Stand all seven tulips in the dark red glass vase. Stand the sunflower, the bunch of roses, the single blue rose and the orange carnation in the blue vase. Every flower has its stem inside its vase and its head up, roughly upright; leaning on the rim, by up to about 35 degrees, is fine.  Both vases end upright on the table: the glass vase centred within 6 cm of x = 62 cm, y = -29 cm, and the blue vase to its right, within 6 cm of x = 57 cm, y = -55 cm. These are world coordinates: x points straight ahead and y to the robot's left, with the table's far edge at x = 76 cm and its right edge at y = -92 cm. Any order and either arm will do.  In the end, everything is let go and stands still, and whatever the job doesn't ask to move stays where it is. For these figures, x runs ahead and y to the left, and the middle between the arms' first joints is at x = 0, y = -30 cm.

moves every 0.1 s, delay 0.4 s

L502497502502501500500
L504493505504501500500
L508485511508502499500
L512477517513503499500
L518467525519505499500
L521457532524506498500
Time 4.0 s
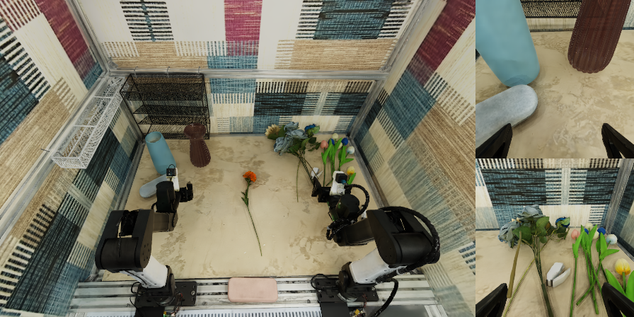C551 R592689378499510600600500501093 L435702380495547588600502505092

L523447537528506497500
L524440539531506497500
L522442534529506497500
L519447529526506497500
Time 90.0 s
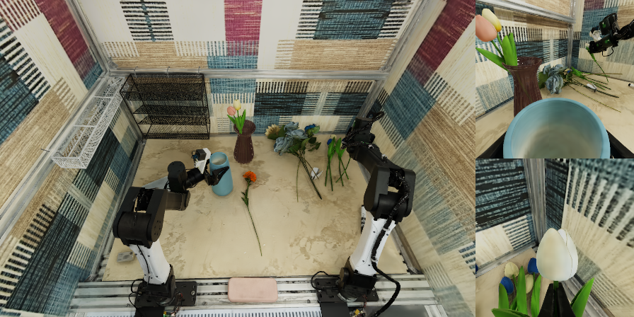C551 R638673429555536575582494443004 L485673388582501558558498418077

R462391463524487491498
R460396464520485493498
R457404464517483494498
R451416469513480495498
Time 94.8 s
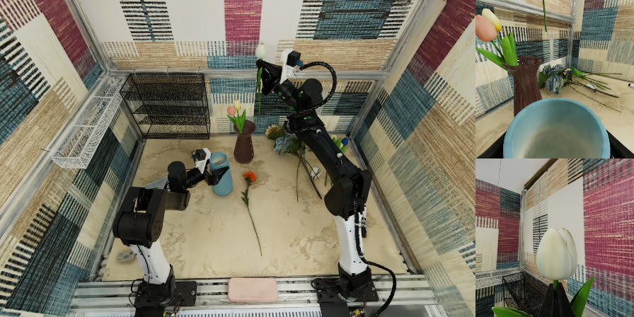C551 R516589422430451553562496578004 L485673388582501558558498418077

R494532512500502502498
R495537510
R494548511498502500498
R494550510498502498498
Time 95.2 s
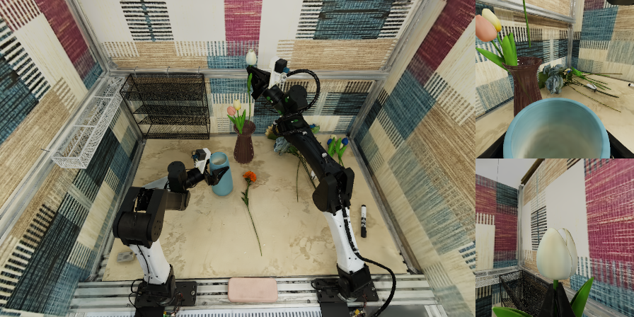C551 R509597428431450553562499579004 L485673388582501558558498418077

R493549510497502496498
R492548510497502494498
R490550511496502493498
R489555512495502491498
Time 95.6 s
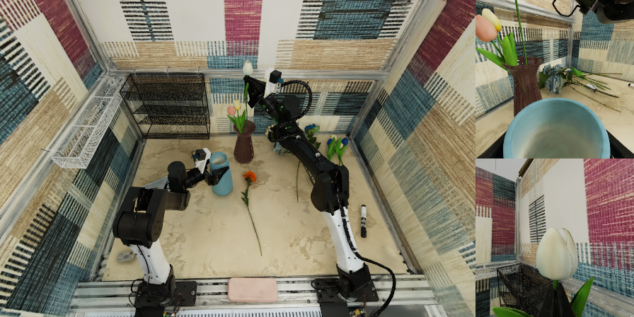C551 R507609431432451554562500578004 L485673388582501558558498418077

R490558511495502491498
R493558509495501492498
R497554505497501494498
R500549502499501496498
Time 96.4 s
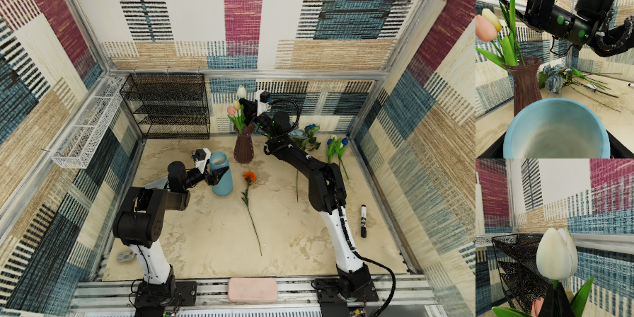C551 R503636434428464559563503578004 L485673388582501558558498418077

R503515501
R502513502
R502514502
R502515503
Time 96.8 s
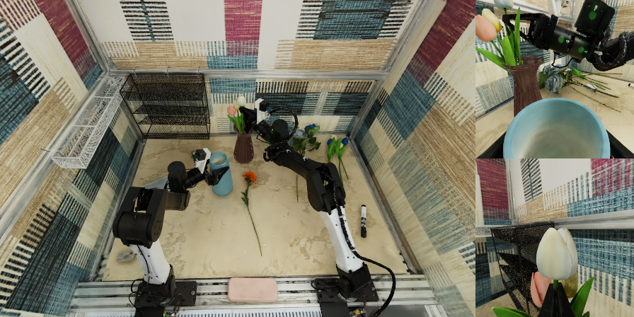C551 R503644434428464560563502578004 L485673388582501558558498418077

R502515503
R502515503
R500514503
R500511502
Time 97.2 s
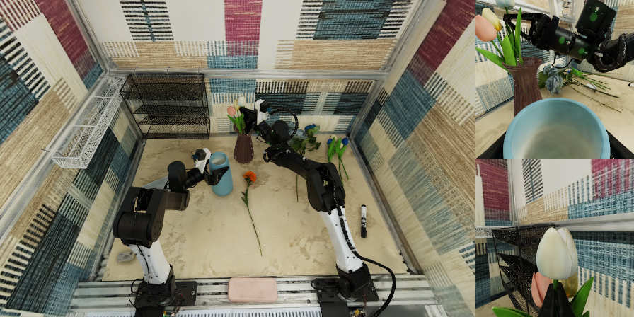C551 R503643433428463559563501578004 L485673388582501558558498418077

R500505501
hold
R501497500
R501497500
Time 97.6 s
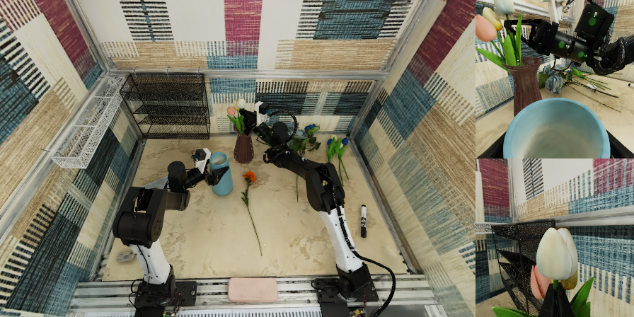C551 R503647433428464559563500577004 L485673388582501558558498418077

R501497500
R501497500
R501497500
R501497500
R501497500
R501497500
R501497500
R501497500500500501514
R501497500500500501509
R501497500500500501506
R500497500
R500498500
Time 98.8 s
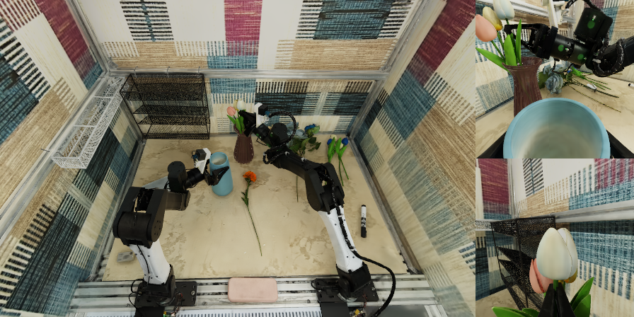C551 R503648434427465559563500577004 L485673388582501558558498418077

R500498500
hold
R500498500500500500522
R500498500500500500522
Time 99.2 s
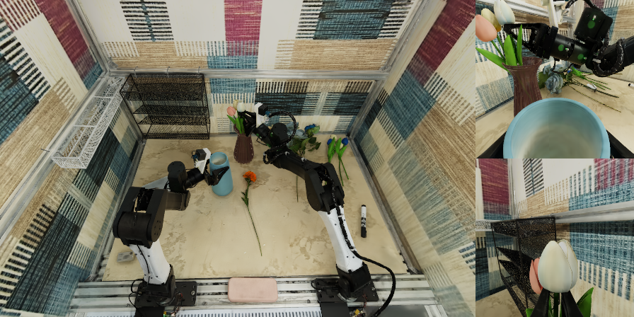C551 R503648434427465559563500577012 L485673388582501558558498418077

R500498500500500501513
hold
hold
hold
R504497497
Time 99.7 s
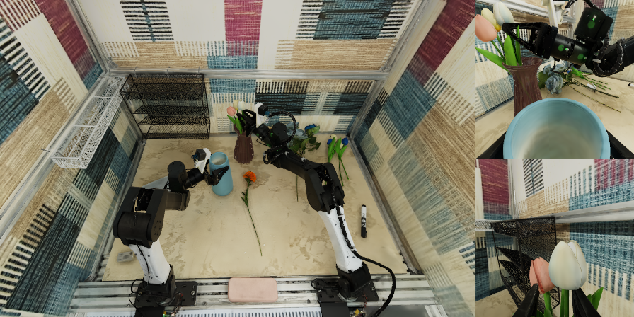C551 R503648434427465559563500577033 L485673388582501558558498418077

R507497495
R514495488
R521492482
R531480475501500500500
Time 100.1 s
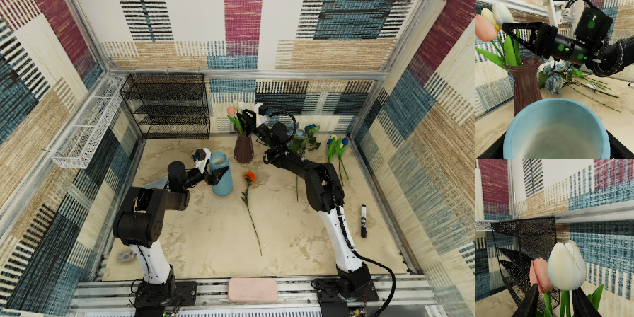C551 R503648434427465559563500578034 L485673388582501558558498418077

R538472471502500500500
R548473471500502499500
R554477473497504498500
R560486481492507496500
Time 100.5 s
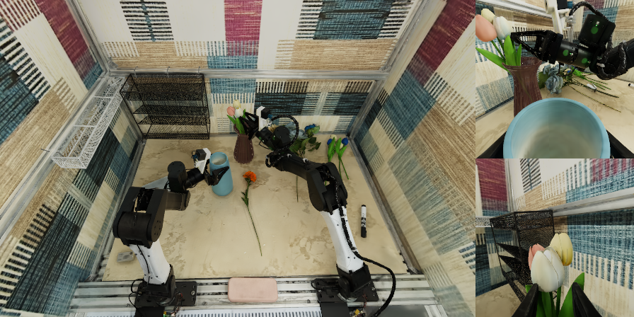C551 R507652432428468561564502577034 L485673388582501558558498418077

R564494488487510495500
R568507500480513493506
R571519507474516491506
R574529513469518489507
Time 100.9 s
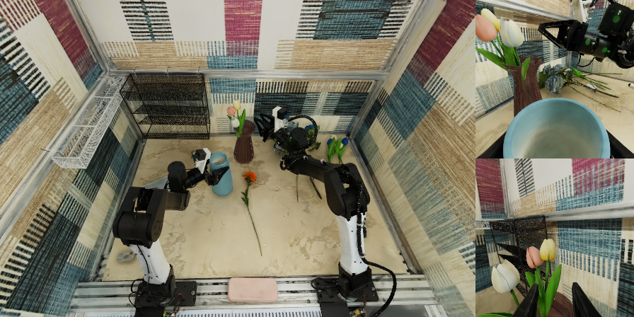C551 R523646425430471566568503573034 L485673388582501558558498418077

R576538514466519488500
R577543513465520487500
R576540511467520487500
R575540506469520487500
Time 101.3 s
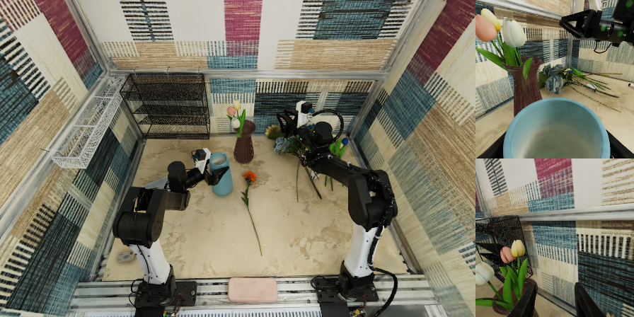C551 R546642426441483579578509561040 L485673388582501558558498418077

R574542502470519488500
R573551499471518488500
R572561498471518488500
R571572497470518489500
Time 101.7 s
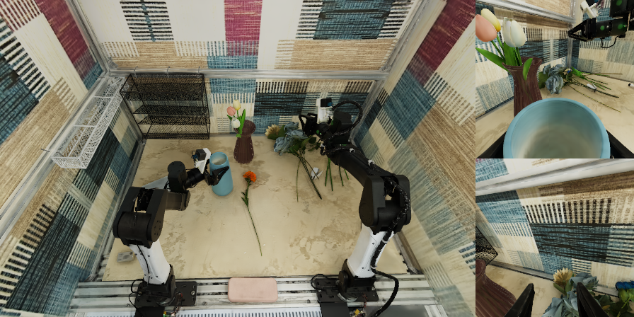C551 R572651432460514591591517538042 L485673388582501558558498418077

R569575496470517489500
R563570496472515490500
R558565497474514491500
R546560498476511493500
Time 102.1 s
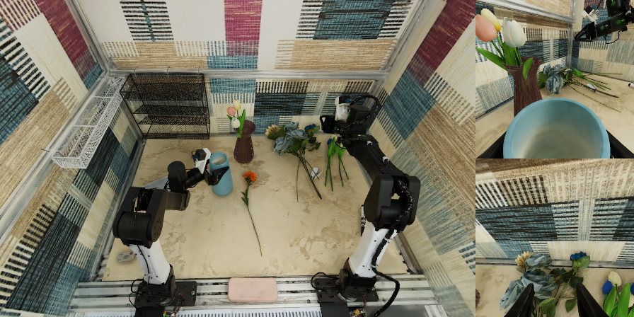C551 R597659434482536591598514514042 L485673388582501558558498418077

R537557498478508494500
R525552496481505496500
R516546496483502497500
R508537495486500498500
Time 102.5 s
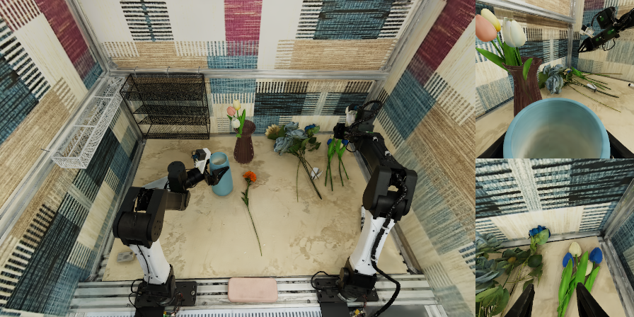C551 R617676437502557582599507493042 L485673388582501558558498418077

R503529496489499499500
R500521494491499500500
R499515494493498500500
R499513495494498499500
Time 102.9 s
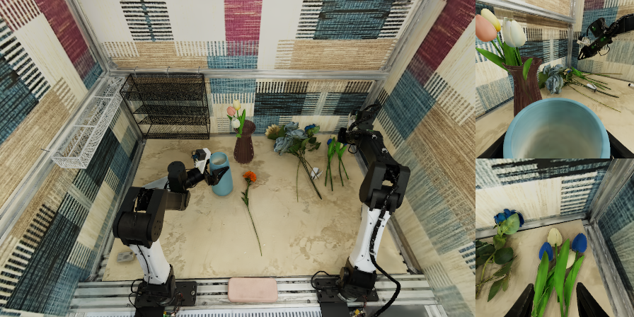C551 R626689438510568572599502485042 L485673388582501558558498418077

R499513495495498499500
R499513495495498499500
R499514495495498500500
R499512495496498500500
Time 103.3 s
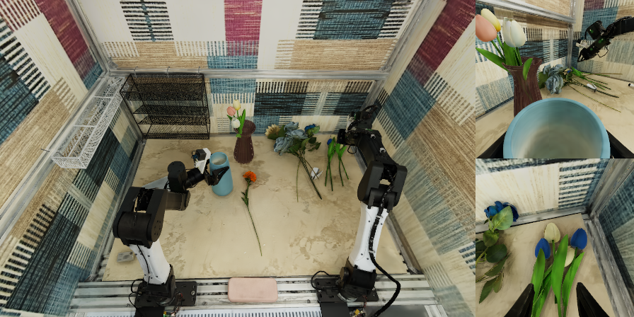C551 R627692439510571569599501484042 L485673388582501558558498418077

R499509497497499500500
R499503498
hold
hold
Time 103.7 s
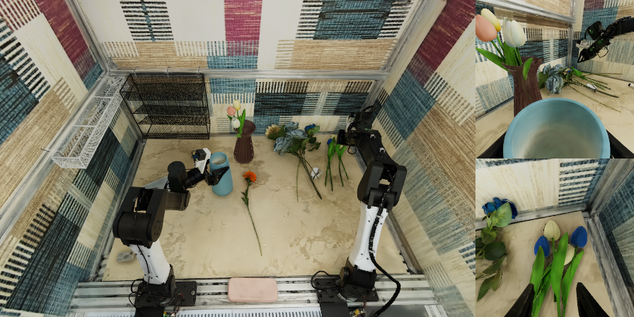C551 R627694438510573568599500485042 L485673388582501558558498418077

hold
R500502501
R500503502499499500500
R501507505497498500492
